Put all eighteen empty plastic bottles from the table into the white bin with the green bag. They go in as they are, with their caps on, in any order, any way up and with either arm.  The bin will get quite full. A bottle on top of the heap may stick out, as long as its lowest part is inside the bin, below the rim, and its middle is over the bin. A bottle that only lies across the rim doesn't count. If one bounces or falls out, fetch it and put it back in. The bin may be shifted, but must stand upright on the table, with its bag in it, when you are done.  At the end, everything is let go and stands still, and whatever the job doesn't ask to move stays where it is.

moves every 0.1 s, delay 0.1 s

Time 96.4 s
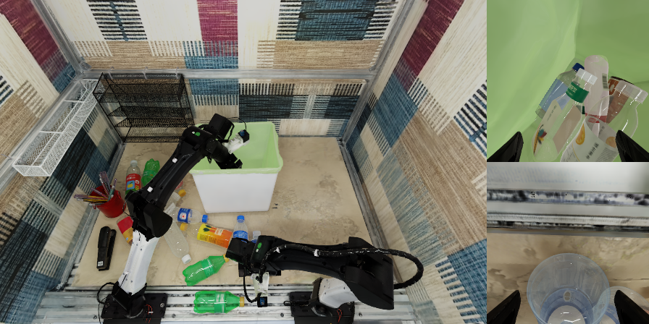C553 R511721305499599516400499497088 L491674389542584535563501422084

R501515502500499499474 L513432504500471461500
R505515501499500498476 L511426496502476462500
R507512500499500497460 L499423479505485470500
R508509499499500497465 L488421466507492477500
R507501499499500496467 L477426452506493483500
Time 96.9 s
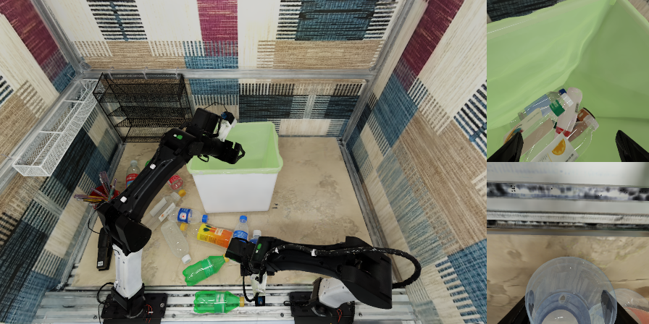C553 R510722305496599517400497497064 L488649380557566549578474443084

R507494499499500496467 L472436444504492487500
R506471501499503498467 L468454437498487490500
R505450504499506501490 L466471433494482492500
R505432509500515507490 L464495437490477495500
R510426512500523511490 L462511444487474497500
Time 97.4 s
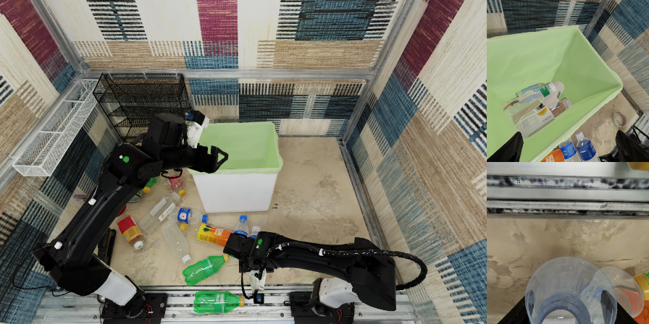C553 R507708308491598519400491501064 L476632355558559555581465453084

R515431513499530513490 L462532455485471500500
R516436513498533514490 L462547463483468502500
R513438514497534516490 L463562468482466506500
R510438516497534519490 L465567472482465508500
R506436519498534521490 L466569475485464511500
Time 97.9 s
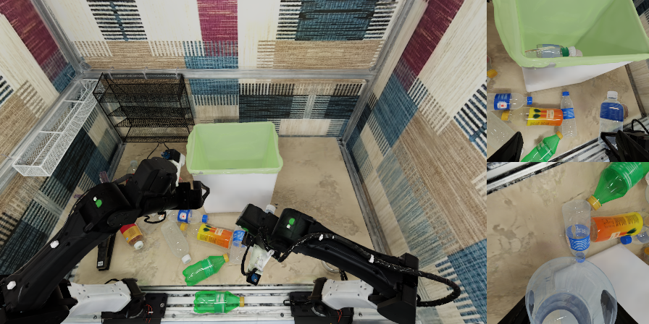C553 R510677316477593529413467537064 L463651334537575555592464488084

R504434520499534522490 L466569475487464513500
R500434523499533523490 L466568475489464515500
R498435526499533523490 L466567475492463515500
R494439532498532522490 L467566476494463516500
R491442536498532522490 L469567476496463517500
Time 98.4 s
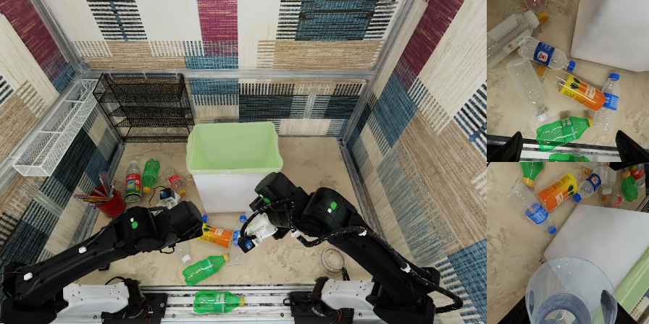C553 R510647325462581545449441563064 L452680320500589546595486527084

R485446544498530524490 L472562483498467515500
R481449551498529525490 L474556487501472513500
R474458561496525527490 L481538496504480508500
R468465567494522529490 L489526502505487504500
R464480572490518532490 L495512506505492502500
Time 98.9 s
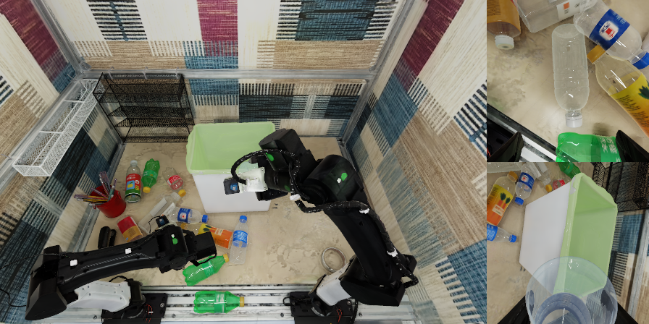C553 R505626345458568560494432573064 L444701314474589538584501554084

R459486575489514536490 L497505506504496502500
R459499572484512539490 L497501505503498503500
R460505568481510541490 L495501504503499505500
R463515558476510539490 L494501503503499505500
R465523551473509537490 L493501503502499505500
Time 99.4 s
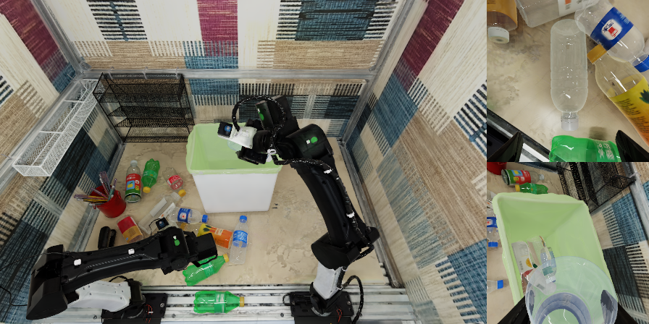C553 R497629371446562557534454582064 L445702314475589539582498557084

R468535542468509533490 L493501502502499505500
R470543535464509529490 L495500501501499504500
R473550531462510524490 L496500500500500503500
R473556528461510519490 L496500500
R474564524467506510490 L498499499
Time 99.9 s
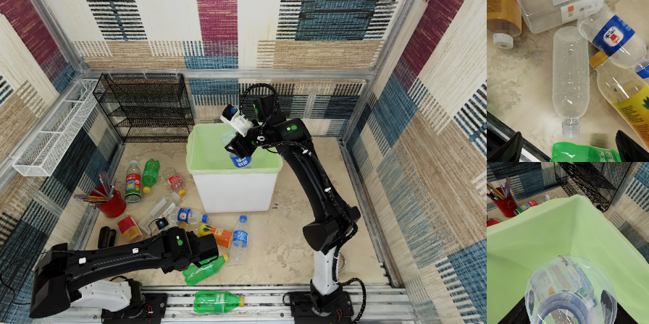C553 R489648383435565538554505584063 L443703315472587540582500557084

R475568521474501502490
R479561512489491492490
R483554505502483485490
R486545498512476481490
R487540493517471478490
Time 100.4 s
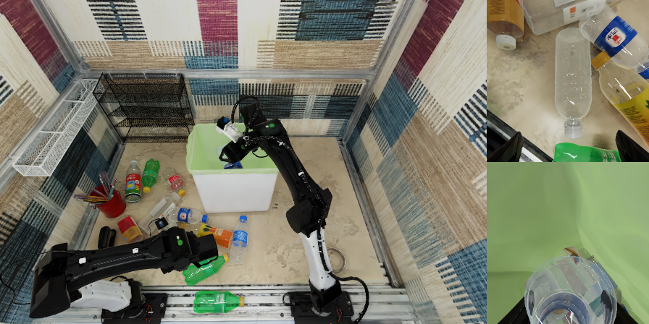C553 R482671387441578521547511588063 L443702315471587540582501557084

R489534495518472480490
R493535498516475482490
R498532501511481485490
R499528503507486489490
R498523504504491492520
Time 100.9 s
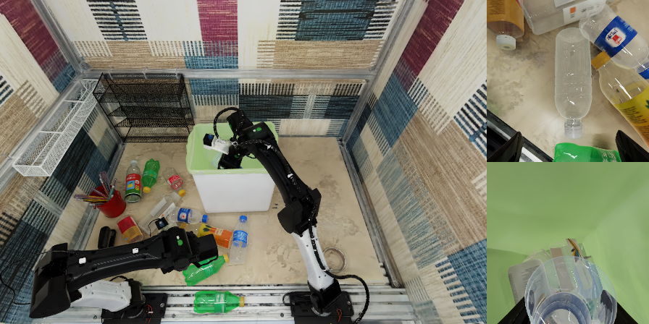C553 R481677385450584520524491597063 L443702315471587540582501557084

R497517504502494496520
R495512503502496498517
R495511503
R495511503
R495510503
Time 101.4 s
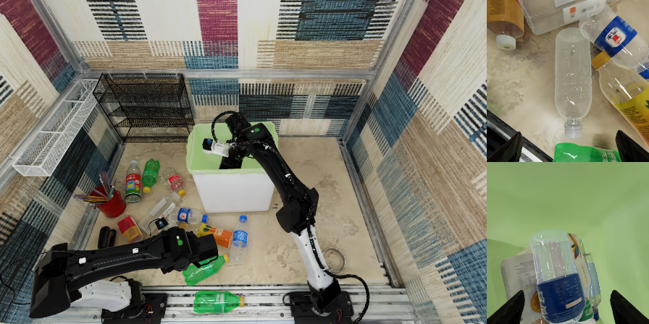C553 R481680385452586520519488597082 L443702315471587540582501557084

R496508504
R497507503
R498507502
R499504501
hold
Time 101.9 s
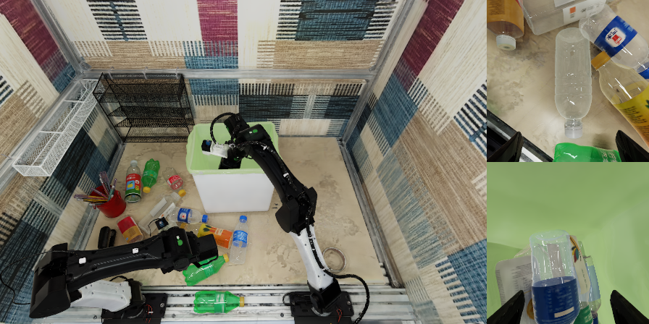C553 R480682386452586519518488598082 L443702315471587540582501557084

hold
R500497500
R500497500
R500497500
R500497500
R500497500
R500497500
hold
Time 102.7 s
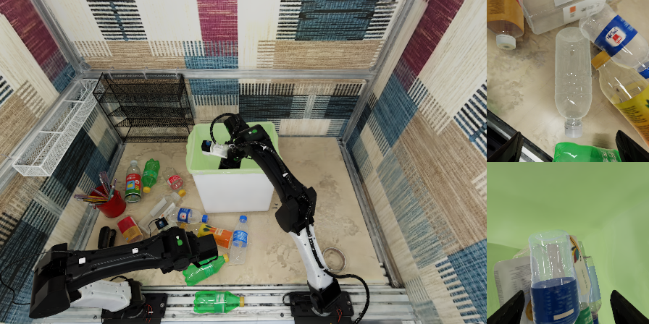C553 R480682386452586520518487598082 L443702315471587540582501557084

hold
R501502498
R501503498
R501502498
R501502498
R501502498
R501502498
R501502499
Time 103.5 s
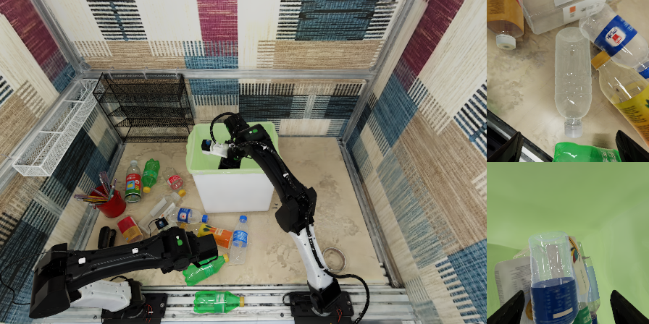C553 R480681386452585520518487598082 L443702315471587540582501557084

hold
R500498500
R500497500
R500497500
R500494501499503502500 L498508504
R500491501497506504500 L496515508
R501482503492514510500 L492531516
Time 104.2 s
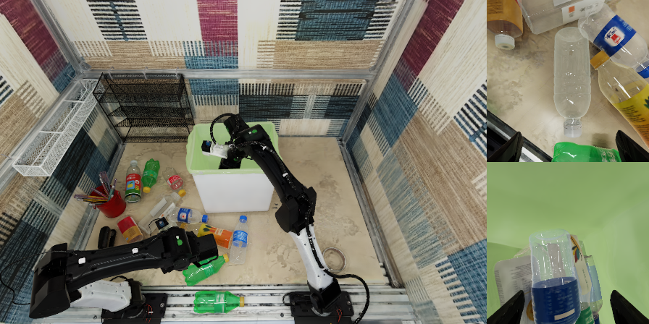C553 R480682386453586519519489598082 L443703316472587540582500557084

R501473505489520515500 L488544521500500502500
R503462507484525522500 L488550523
R504451509482529527500 L491549524
R507436508481530531500 L495539521502503500500
R507425504480529533500 L498529518503503499500
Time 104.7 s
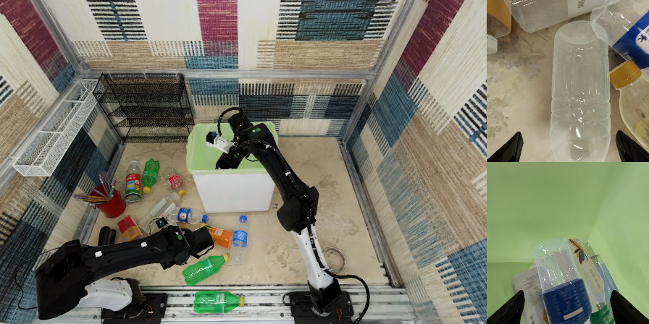C553 R481675387441579517549519585082 L437720323469588537581503559084

R507415489484521533500 L500518513503503499500
R508412477488514531500 L499514509502502500500
R509415457500504523500 L496512505501501502474
R509417445512496517500 L494512503501501503474
R510430435523490509500 L493509500500500503460
